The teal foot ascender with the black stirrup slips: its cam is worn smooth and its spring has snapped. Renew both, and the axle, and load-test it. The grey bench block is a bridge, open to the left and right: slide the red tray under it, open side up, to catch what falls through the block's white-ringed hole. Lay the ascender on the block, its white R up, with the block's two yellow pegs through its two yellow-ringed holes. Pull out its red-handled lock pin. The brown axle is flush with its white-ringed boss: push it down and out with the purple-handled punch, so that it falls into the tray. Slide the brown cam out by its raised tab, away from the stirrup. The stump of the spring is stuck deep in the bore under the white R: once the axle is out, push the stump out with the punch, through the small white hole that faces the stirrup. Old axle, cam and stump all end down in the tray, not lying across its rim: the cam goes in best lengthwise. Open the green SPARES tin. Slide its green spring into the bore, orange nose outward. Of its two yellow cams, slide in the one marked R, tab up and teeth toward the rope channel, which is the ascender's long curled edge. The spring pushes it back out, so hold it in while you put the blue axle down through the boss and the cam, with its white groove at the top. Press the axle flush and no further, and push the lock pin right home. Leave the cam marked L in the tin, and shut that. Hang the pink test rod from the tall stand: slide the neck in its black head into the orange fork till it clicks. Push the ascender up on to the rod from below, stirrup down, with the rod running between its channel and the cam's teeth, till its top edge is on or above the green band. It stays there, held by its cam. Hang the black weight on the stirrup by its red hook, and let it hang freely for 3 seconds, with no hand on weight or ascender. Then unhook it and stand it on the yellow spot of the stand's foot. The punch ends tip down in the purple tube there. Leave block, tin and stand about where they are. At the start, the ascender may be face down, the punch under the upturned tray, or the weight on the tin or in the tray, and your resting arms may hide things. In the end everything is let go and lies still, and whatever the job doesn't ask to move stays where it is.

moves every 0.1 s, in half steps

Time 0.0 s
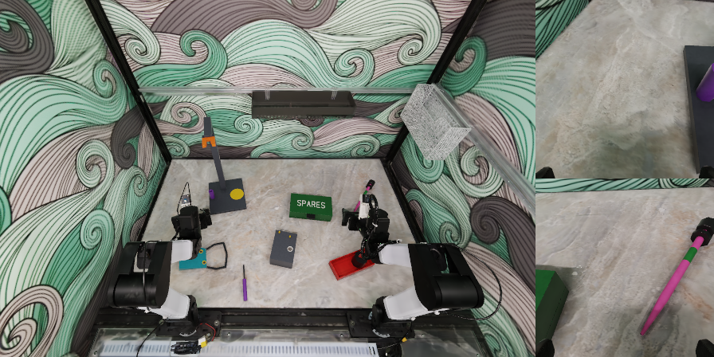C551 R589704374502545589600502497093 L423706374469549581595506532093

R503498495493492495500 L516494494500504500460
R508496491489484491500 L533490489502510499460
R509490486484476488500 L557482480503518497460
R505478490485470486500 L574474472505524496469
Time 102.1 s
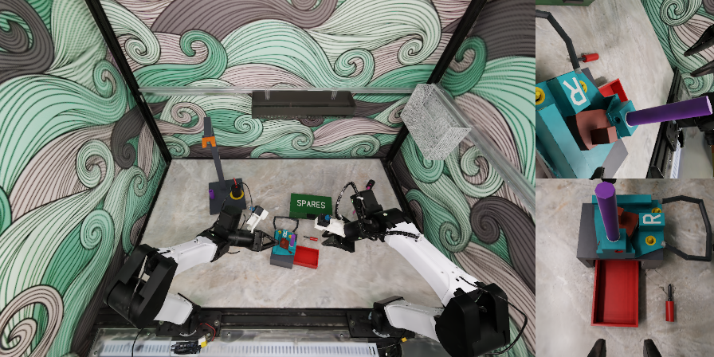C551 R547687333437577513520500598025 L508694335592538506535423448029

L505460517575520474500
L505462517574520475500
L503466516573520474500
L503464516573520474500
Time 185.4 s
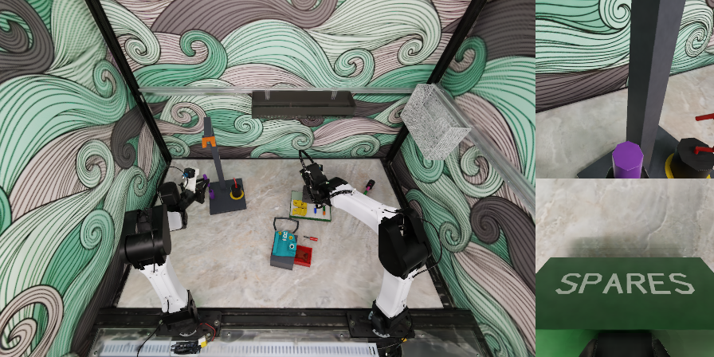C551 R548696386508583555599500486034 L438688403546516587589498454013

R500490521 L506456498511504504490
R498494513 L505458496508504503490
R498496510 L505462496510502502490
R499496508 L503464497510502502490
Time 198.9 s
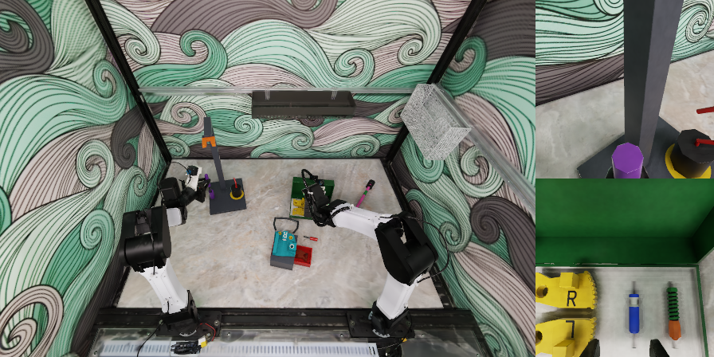C551 R550708380509577563599500487033 L439689403546525585588501452013

L495482497
L495480497
L495478497
L493478498
L493478498
L493478498
L493476498
L493476498
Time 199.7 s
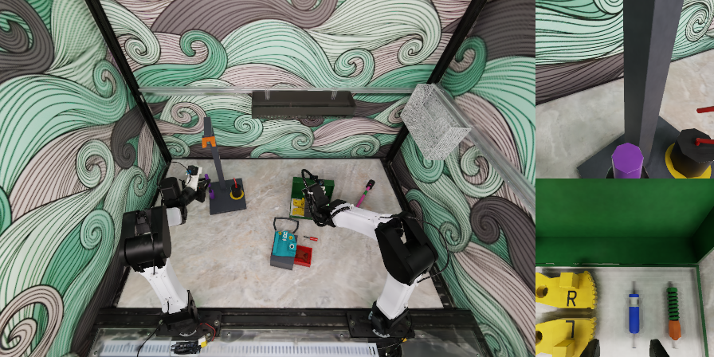C551 R550708380509577563599500487033 L439690403546525585588500452013

L495478497
L495480497
L495482497
L497482497
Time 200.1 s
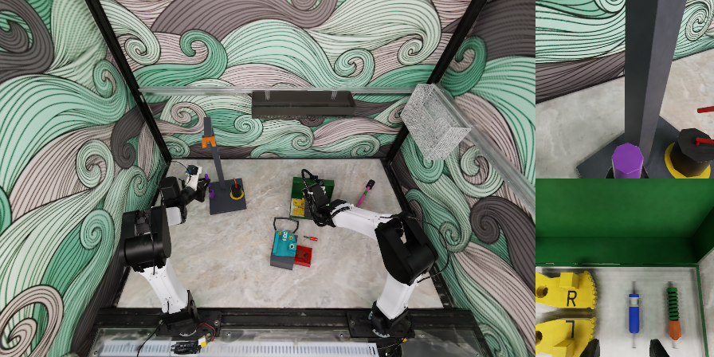C551 R550708380509577563599500487033 L439690403547526585588500452013

L497484497
L499486498
L500490497
L500492497
L502492499
L502494499
L502494499
L502496499505500496490
L502496499
L502496499
L502496499
L502496499
L502496499
hold
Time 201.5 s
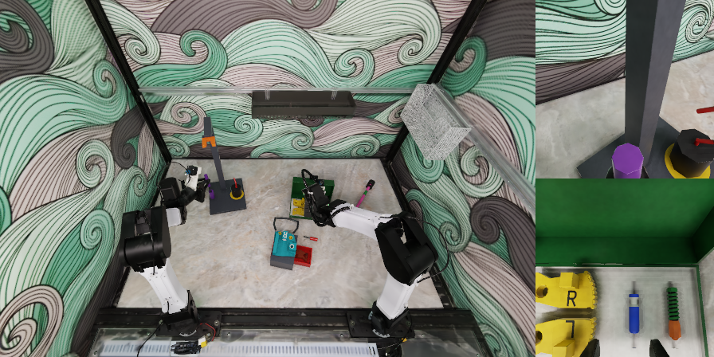C551 R550708380509577563599500487033 L438689403546524585588500452013

hold
hold
L503498500
L504498502
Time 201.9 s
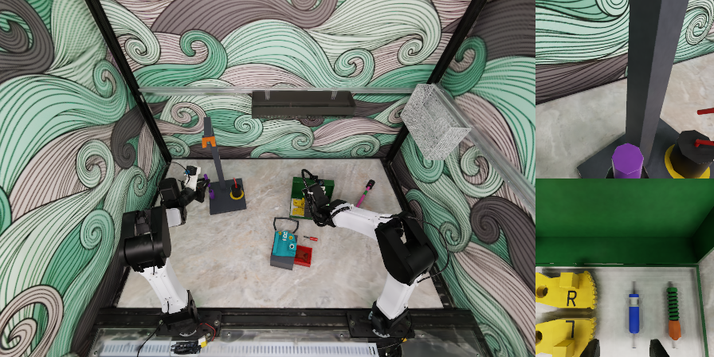C551 R550708380509577563599500487033 L438689403546524585588499453013

L504498502
L504498502
L504498502
R513502491500500500495 L501504502
R525504483500500500495 L498510501
R539504474500502500495 L498514501
R537492478507500502500 L498514501
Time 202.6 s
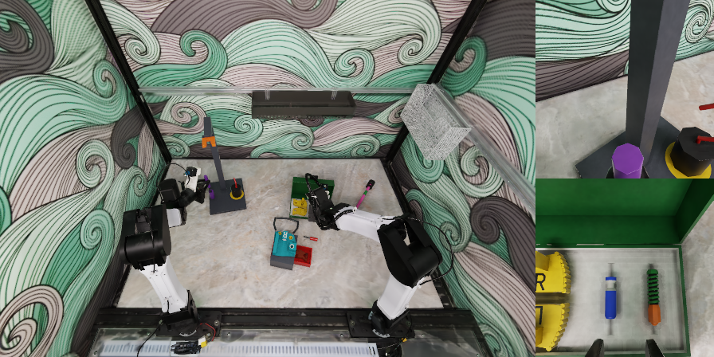C551 R556712375512580559599497485027 L438691403547524585588498452013

R528484486510500505500 L500512500
R519484494510498505500 L500508500
R510490505510498505500 L500508500
R505496509508496503500 L500510500
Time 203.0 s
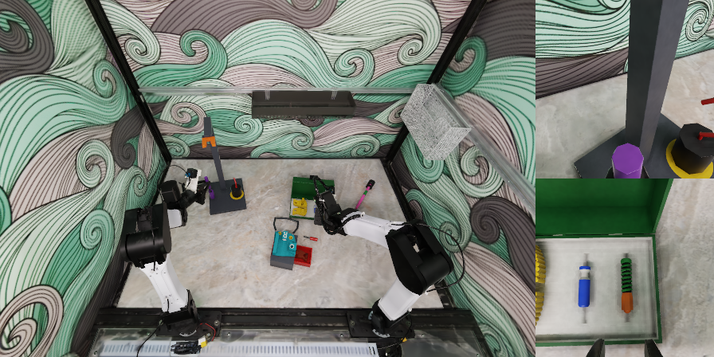C551 R561712373512579560599498484027 L438693403547524585588498452013

R504500510508496503500 L500512500
R502500511508498503500 L500510500
R501498513508498503500 L498508501
R498498515507498502500 L498508501
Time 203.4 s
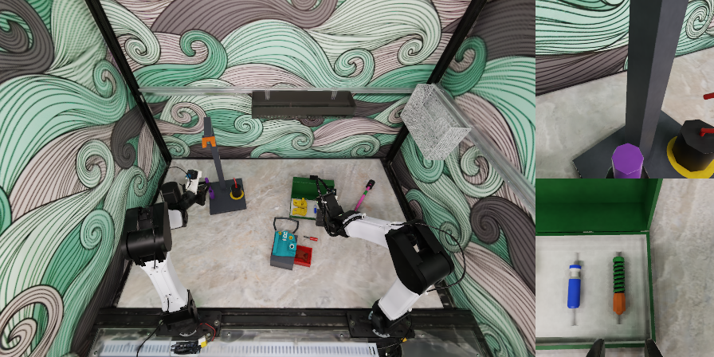C551 R562714373511579561599498484027 L438695403547524585588498452013

R496502517507498502500 L498510501
R496506517504498502500 L498508501
R495508512 L498506501
R495510510
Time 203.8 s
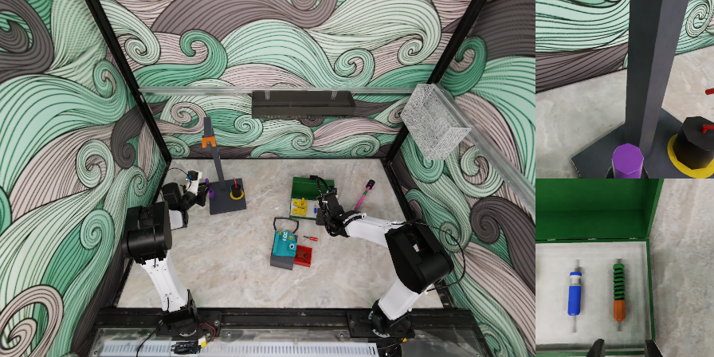C551 R562714374511578562599499484027 L438696403547524585587498452013

R494506508 L498500501501498502517
R494506508 L498500501501498502517
R494504508 L498498501501498502514
R494506508
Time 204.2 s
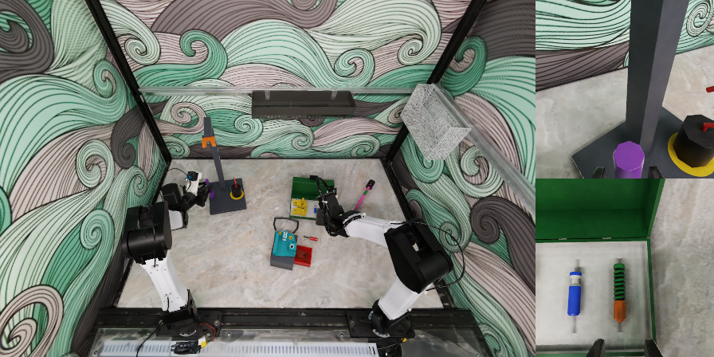C551 R562714374511578562599499484027 L438697403547524585588498452029

R495504507 L501496504
R495500507 L501496504
R497498505 L503498503
R498496504
